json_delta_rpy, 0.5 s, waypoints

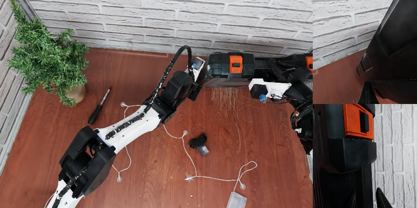R 525 -289 268, 88 43 -22, 26 -3 97, 32. L 564 -99 124, 80 -48 -35, -51 -86 1, 0. Camera 150 3 757, 41 5 -91, 11 -99 0

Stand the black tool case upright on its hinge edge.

{"right": {"position": {"x": 82.0, "y": -3.6, "z": 11.2}, "rotation": {"roll": -3.0, "pitch": -7.1, "yaw": -3.9}, "grip": 0.33}, "left": {"position": {"x": 33.7, "y": -6.6, "z": 7.1}, "rotation": {"roll": -1.5, "pitch": -3.3, "yaw": -1.8}}}
